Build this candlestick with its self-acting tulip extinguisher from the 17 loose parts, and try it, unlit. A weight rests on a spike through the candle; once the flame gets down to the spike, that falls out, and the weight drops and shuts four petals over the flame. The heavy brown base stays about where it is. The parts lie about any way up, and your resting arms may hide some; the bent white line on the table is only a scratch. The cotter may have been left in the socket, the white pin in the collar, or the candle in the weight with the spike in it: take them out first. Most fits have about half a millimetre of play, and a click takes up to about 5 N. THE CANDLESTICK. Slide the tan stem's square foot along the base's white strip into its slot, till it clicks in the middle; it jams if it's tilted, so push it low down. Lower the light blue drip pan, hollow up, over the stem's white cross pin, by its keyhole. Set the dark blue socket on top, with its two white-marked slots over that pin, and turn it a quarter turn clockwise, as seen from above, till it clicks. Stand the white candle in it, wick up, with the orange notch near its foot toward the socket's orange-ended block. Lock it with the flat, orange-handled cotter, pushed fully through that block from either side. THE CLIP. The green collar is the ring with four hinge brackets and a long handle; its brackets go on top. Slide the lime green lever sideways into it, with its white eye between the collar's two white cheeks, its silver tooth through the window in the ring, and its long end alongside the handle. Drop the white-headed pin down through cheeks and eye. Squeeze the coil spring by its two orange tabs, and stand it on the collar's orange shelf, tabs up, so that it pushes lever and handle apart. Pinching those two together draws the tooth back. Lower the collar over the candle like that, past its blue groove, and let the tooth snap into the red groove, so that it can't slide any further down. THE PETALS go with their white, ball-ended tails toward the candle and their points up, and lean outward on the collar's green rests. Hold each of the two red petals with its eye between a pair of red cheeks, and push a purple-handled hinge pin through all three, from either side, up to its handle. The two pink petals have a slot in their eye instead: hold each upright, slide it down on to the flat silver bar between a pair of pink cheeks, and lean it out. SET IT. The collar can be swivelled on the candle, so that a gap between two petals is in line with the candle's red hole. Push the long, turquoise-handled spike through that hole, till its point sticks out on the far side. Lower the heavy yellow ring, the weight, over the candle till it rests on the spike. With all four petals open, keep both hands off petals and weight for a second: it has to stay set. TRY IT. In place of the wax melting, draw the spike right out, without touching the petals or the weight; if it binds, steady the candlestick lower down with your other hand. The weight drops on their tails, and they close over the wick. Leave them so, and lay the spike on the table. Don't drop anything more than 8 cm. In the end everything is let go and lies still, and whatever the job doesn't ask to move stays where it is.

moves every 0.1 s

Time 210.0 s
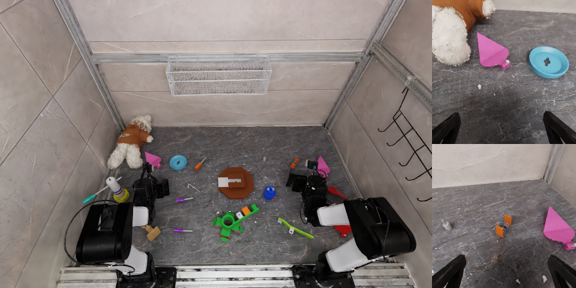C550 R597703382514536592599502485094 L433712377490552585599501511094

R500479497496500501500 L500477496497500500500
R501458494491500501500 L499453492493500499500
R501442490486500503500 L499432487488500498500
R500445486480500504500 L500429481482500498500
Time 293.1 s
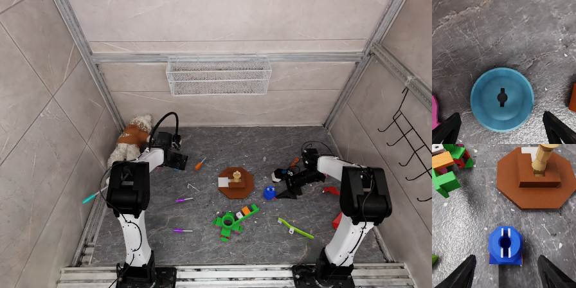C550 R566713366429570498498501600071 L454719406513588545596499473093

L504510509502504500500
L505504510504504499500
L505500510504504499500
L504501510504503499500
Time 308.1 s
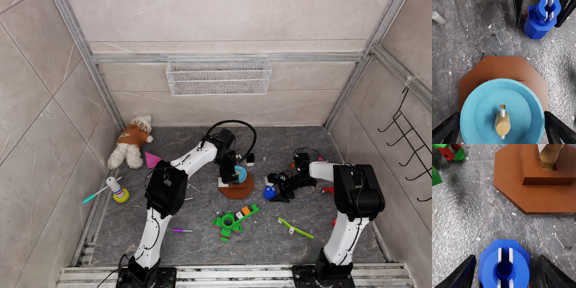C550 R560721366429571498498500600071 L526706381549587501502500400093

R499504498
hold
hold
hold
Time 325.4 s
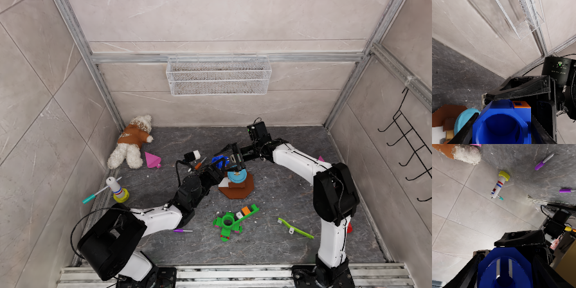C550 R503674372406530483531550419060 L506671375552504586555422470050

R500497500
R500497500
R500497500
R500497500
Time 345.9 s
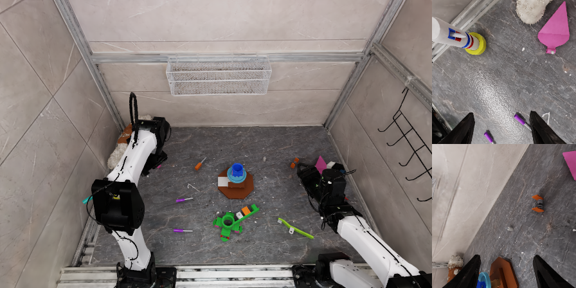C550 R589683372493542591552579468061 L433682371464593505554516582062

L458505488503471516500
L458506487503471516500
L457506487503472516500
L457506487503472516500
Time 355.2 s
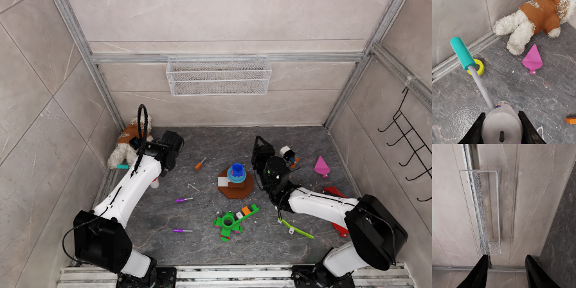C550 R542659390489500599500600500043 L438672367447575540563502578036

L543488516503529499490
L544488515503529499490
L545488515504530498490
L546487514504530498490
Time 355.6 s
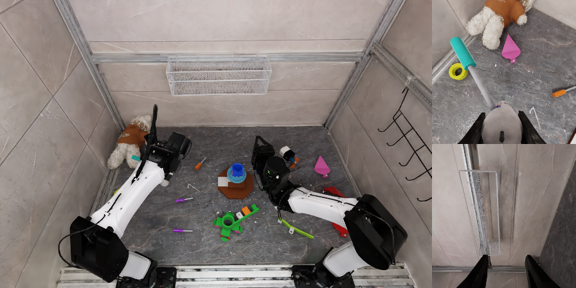C550 R542659390489500599500600500043 L449670369460576552582504557036

L546486515505530497490
L547485516505530497490
L548485515505530497490
L550484515505531497490
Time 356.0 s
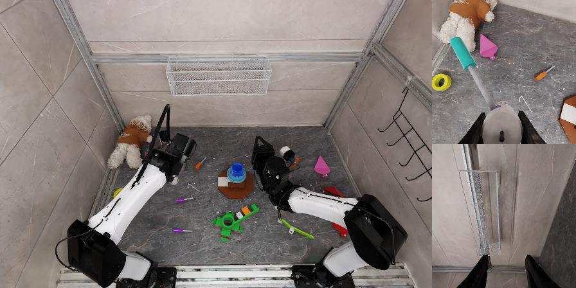C550 R542659390489500599500600500042 L460669371475577559594505533036

L551482515506531496490
L551480515506532495490
L552478515507532495490
L554476515508532494490
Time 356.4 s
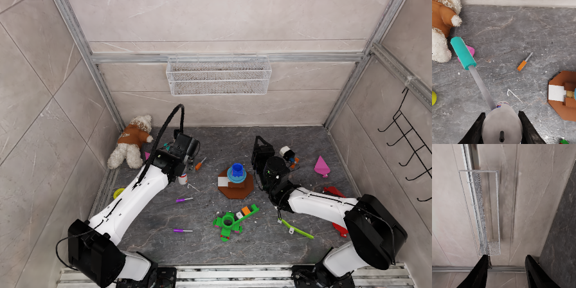C550 R542659390489500599500600500042 L470670372492579561600505506036

L557473516508532493490
L558471518508532493490
L559471519508533493490
L559475518508533493490
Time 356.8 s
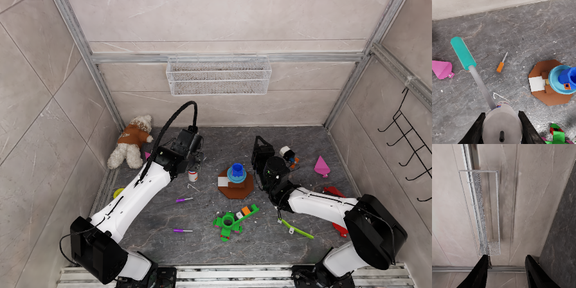C550 R542659390489500599500600500042 L481666374511579561598503479036

L559477515507533493490
L560475514507534493490
L561473514508534493490
L561473513507534493490
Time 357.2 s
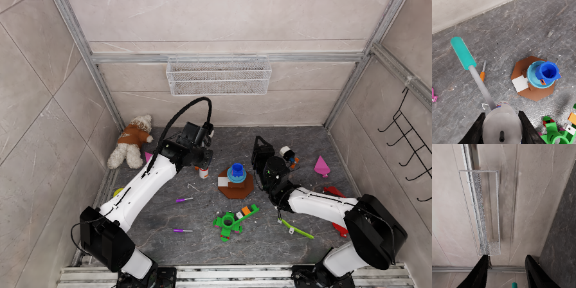C550 R542659390489500599500600500042 L493664377528579555588502453036

L559475510507534493490
L559476508506534493490
L558478506505534493490
L558478504504535493490
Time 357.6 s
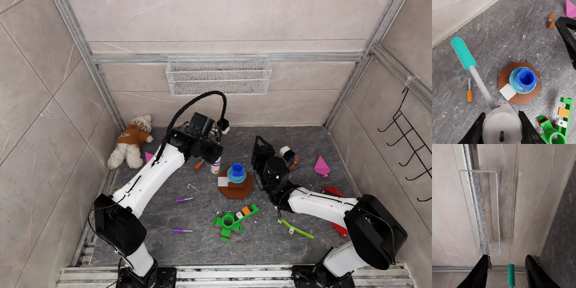C550 R542659390489500599500600500042 L505661380543578546572501431036

L556479503504534493490
L545482500504527494490
L541484497504525494490
L538485496503523494490
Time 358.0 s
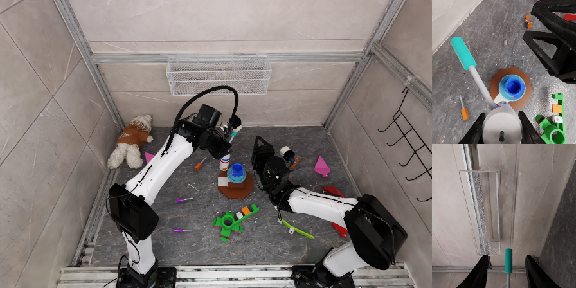C550 R542659390489500599500600500042 L514659381552578535555501417036

L538484499503521493490
L536485499503519493490
L530488497502515493490
L527491496502513493490
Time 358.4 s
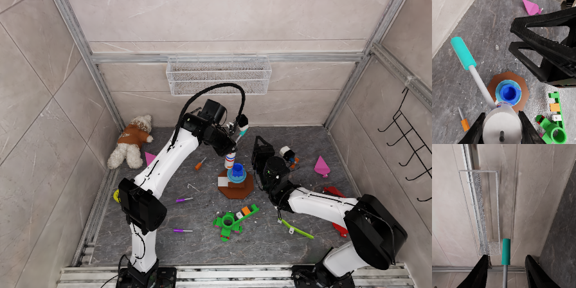C550 R542659390489500599500600500042 L519658382555578529545501411036

L525494497502512493490
L526495499502512492490
L527496501503511492490
L527495501503511492490
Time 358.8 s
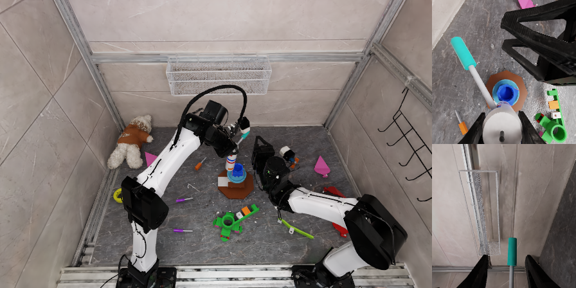C550 R542659390489500599500600500042 L520661381556579525540500408036

L526492501503510492490
L525490501503509491490
L524489501503508491490
L522488500503507491490
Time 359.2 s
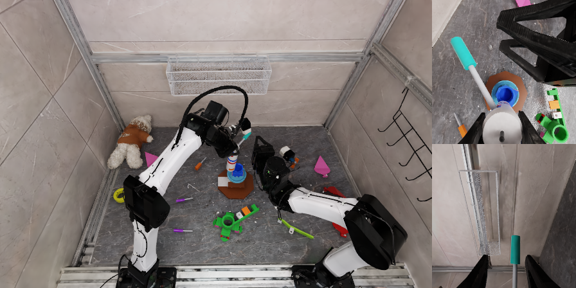C550 R542659390489500599500600500042 L521662381557579523538500407036

L522488500503507491490
L522488500503506491490
L520488501503505492490
L515490502503504494490
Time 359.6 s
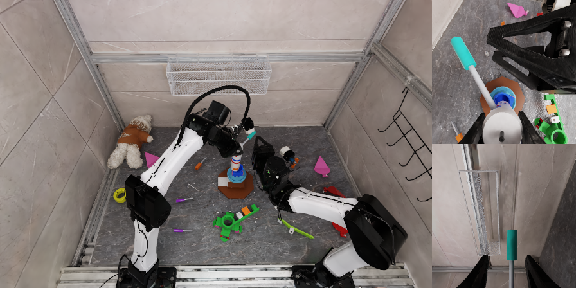C550 R542659390489500599500600500042 L525660381562576521534499406036

L508493502502502496490
L502497502
hold
hold
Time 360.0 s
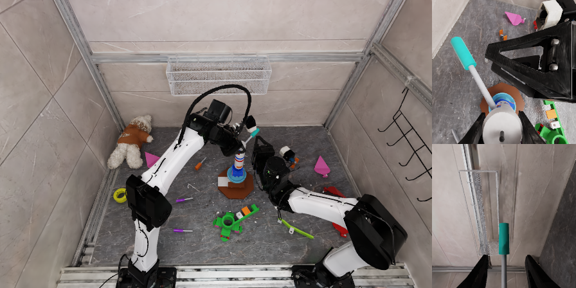C550 R542659390489500599500600500042 L527658381565573522532500405036

L498501500
L498501500
L498501500
L498501500
L498501500
L498501500
L498501500
L498501500
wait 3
R500499508
R500498515499499499500
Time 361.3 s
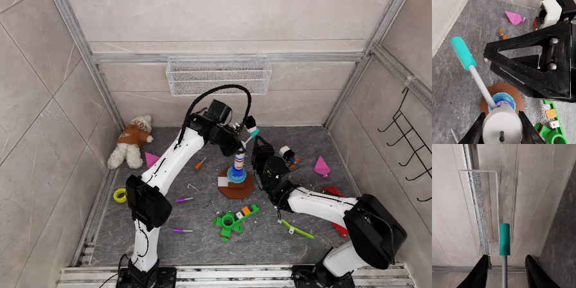C550 R542659391489500599500600500042 L527659381564574521532499405036

R500497519
R501498518
R502502516
R502505513498500498500
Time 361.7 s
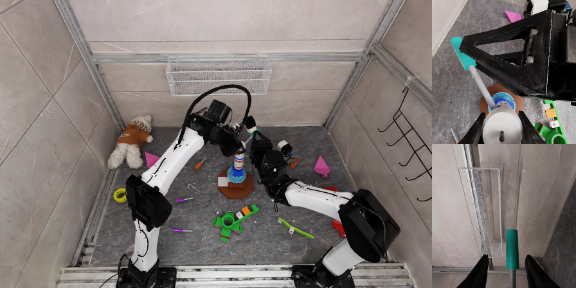C550 R540658396488499599500600501042 L527659381564574521532499405036

R503505509498500498500
R503504508
R503502509
R503502512
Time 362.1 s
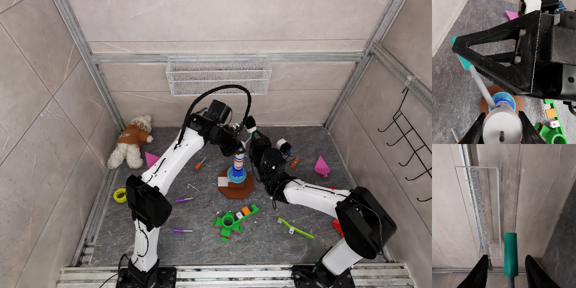C550 R540658398488500599500600500042 L527659381564574522532499405036

R504503511
R504503508
R504504505
R504503504
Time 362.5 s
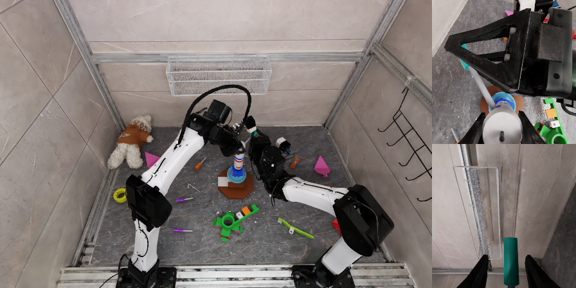C550 R540658400488500599500600500042 L527659381564574522532499405036

R504503504
R504503503
R505502503
R504502503
R502502502
hold
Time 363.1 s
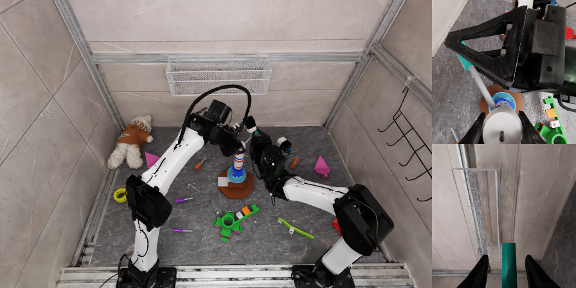C550 R541659400488501599501600499042 L527659381564574522532499405036

hold
hold
hold
hold
R500499500500500500460
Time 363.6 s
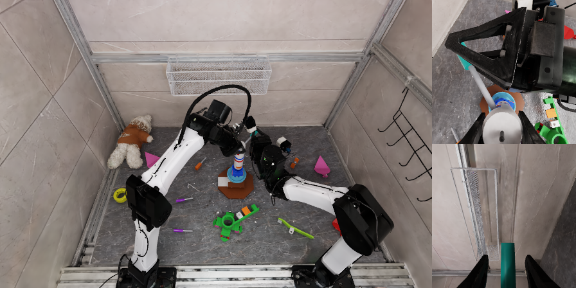C550 R541659401488501599501600499032 L527659381564574522532499405036

R500500500500500500460
R500500500500500500480
R500499500500500500487
R500499500500500500487
R500499500500500500487
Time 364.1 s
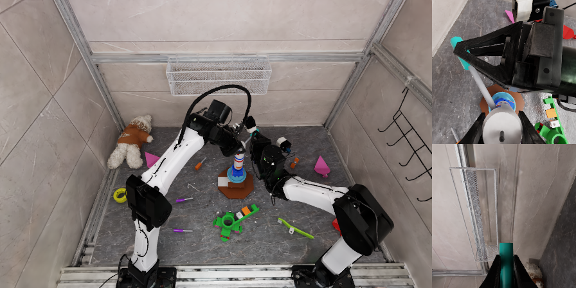C550 R541659401488502599502600498014 L527659381564574522532499405036

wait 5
R502499502
R504499504
R505499505
R506500506
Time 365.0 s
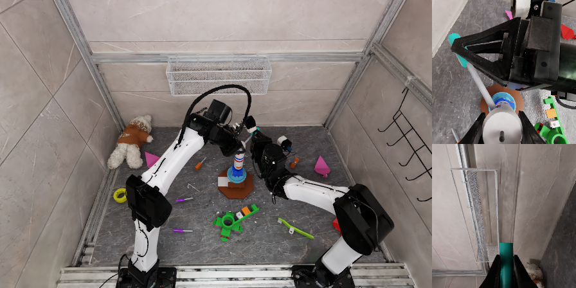C550 R541658401488501599501600499014 L527659381564574522532500405036

R506501507
R507502507
R507502507
R506502507
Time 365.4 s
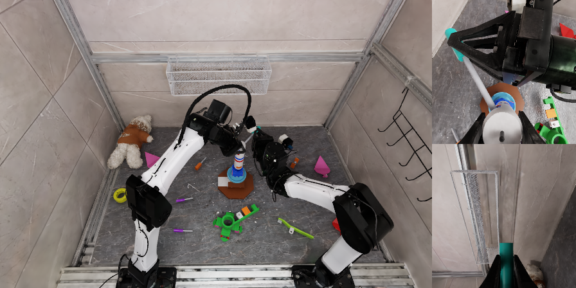C550 R543658403488501599501600499014 L527659381564574522532500405036

R506502507
R506502507
R505502507
R505502506
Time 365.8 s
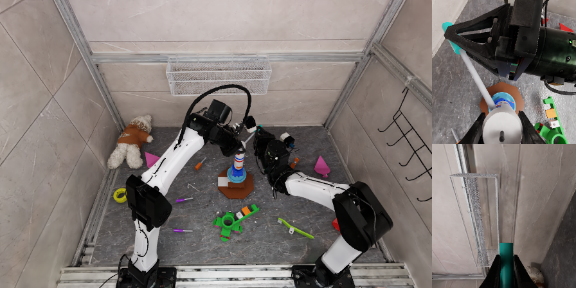C550 R545658405488501599501600499014 L527659381564574521532500405036

R505502507
R505502507
R505503507
R505503506
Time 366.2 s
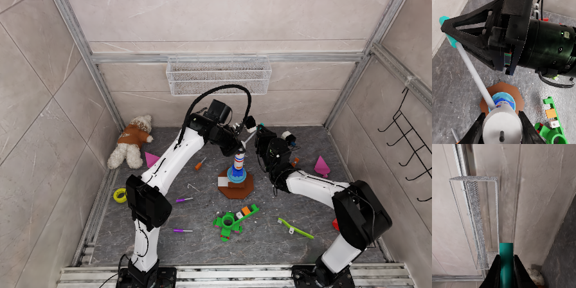C550 R547658408489501599501600499014 L527659381564574521532499405036

R505503507
R504502506
R505501507
R505502507
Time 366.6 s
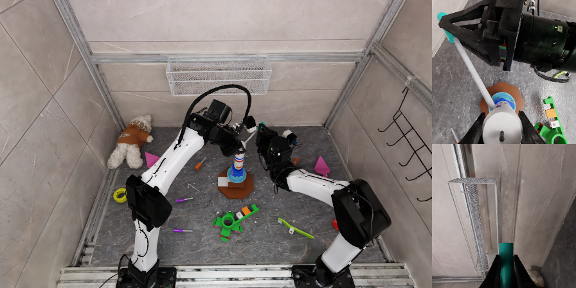C550 R548658409488501599501600499014 L527659381564574522532500405036

R505502506
R505502507
R504502507
R503502507
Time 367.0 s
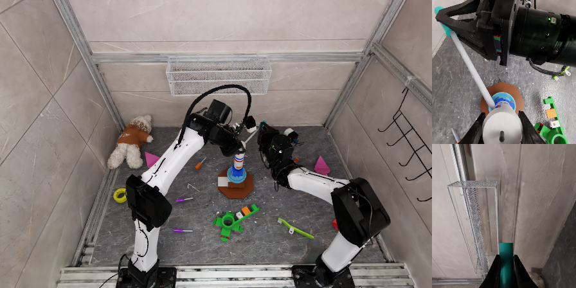C550 R550658411489501599501600499014 L527659381564574522532500405036

R504503506
R505503506
R504502506
R504501507
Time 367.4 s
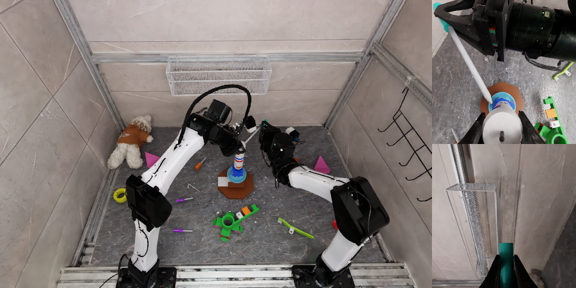C550 R552658413489501599501600499014 L527659381564574522532500405036

R504501507
R504502507
R503503504
R501503502
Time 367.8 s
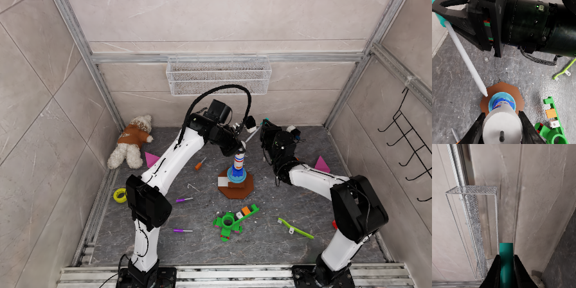C550 R553658415489501599501600499014 L527659381564574522532500405036

R499502501
R500503501
R500503501
R500502501
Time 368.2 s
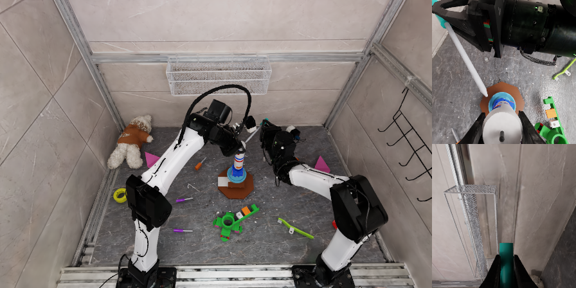C550 R553659415488502599501600498014 L527659381564574522532500405036

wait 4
L500503501
L500506503500499501490
L500509503
L501512502
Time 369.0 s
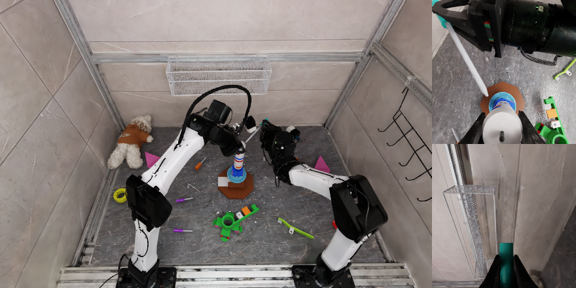C550 R553659415488502599501600498014 L527660381564574522533500405036

L500511502
L500509502
L500505502
L501504502
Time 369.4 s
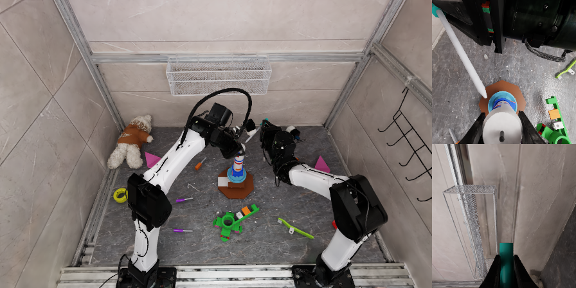C550 R553659415488502599501600498014 L527664382563575521533499406036

hold
L500497499
L499496499
L499496499
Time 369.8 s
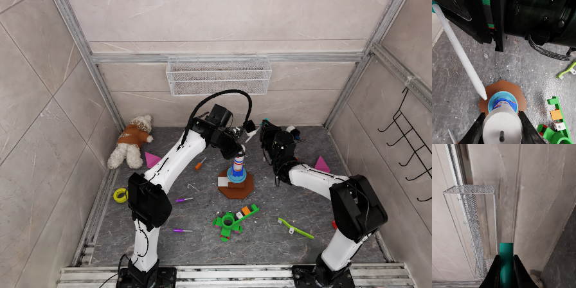C550 R553659415488502599501600498014 L527665382563575521533499406036

L499495499
L499494499
L499494498
L499494499
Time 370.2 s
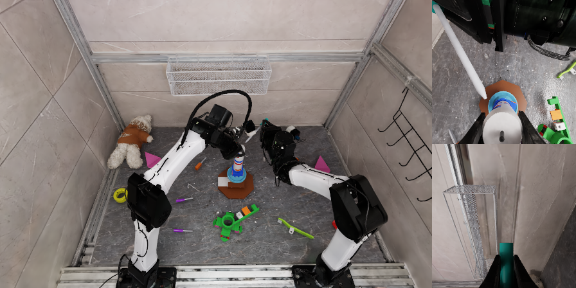C550 R553659415488502599501600498014 L527664382563575522533500406036

L499496499
hold
hold
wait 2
L501506500
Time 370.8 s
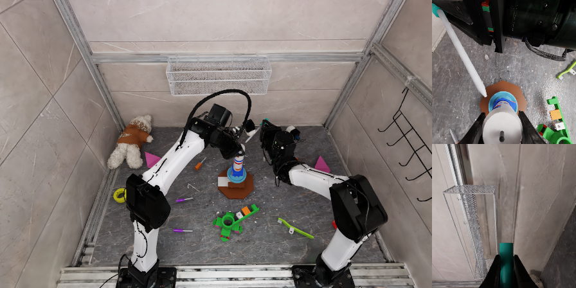C550 R553659415488502599501600498014 L527663382563574522533500406036

L501511500
L500510500
L500508501
L500505501
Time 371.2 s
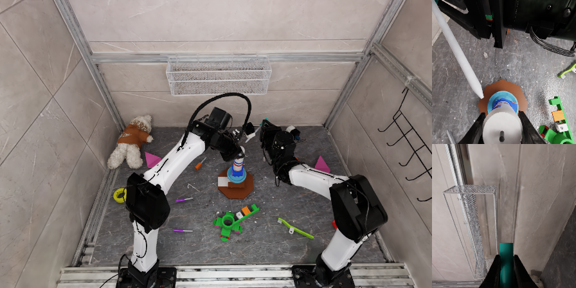C550 R553659415488502599501600498014 L527667382563575522533500406036

L500506500
L500506500
L500507500
L500507500
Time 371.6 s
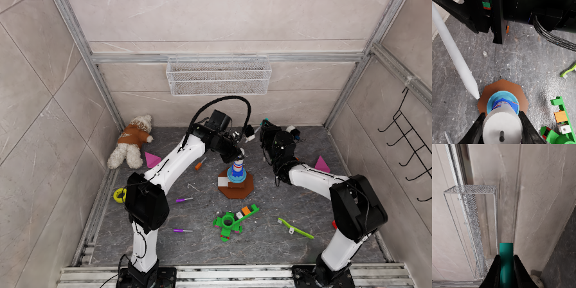C550 R553659415488502599501600498014 L527670382563574522533500406036

L500505500
L500504500
L500504501
L500504500
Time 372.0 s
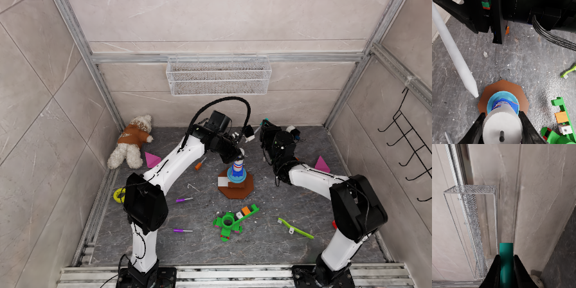C550 R553659415488502599501600498014 L527670382563574523533500406036

L500504500
L501504500
L500504500
L500504500
L500504500
L500504500
L500504500
L500504500
L500504500
L500504500
L500504500
L501503500
L500504500
L500503500
L500504500
L501503500
L500503500
L500503500
L500503500
L500503500
L500503500
L500503500
L500501500
L499500501
L499500501500500500514
L500500501500500500514
L500500500500500500511
